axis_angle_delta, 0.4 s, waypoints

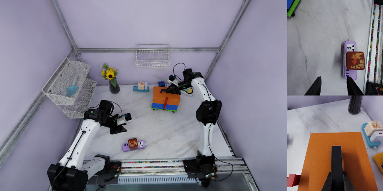R 464 -131 217, 7 84 -54, 99 -14 -8, 16. L 187 172 195, 11 -58 -81, -98 -19 1, 40. Camera -128 63 874, 64 -1 -77, -2 -100 0

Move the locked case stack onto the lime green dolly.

right position: 2.0 -0.6 -0.2; rotation: -0.28 -0.83 -0.48 5.3; gripper: 0.0
left position: 0.0 0.0 0.0; rotation: 0.98 -0.15 0.12 0.1; gripper: 4.0
